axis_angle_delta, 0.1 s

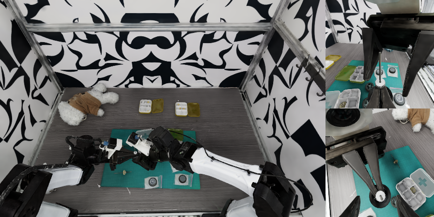R 221 46 179, 27 71 -65, 93 -36 -1, 50. L 227 66 167, 7 -99 -8, -100 -7 1, 1. Camera -109 -33 892, 62 -3 -79, -2 -100 2

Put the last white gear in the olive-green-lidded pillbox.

right position: 0.6 0.7 1.0; rotation: 0.56 -0.40 -0.73 2.1
left gripper: 0.0
